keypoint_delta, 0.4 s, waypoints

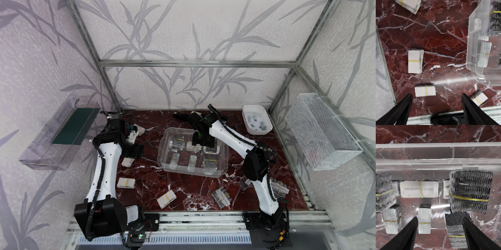R 89 765 482, 3 98 20, 99 0 -14, 69. L -261 696 385, 4 95 30, 99 0 -13, 79. Camera 883, 1 77 63, 100 -1 0

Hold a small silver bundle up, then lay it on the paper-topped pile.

R425496461513480552489489544 L500500500505500499496500500
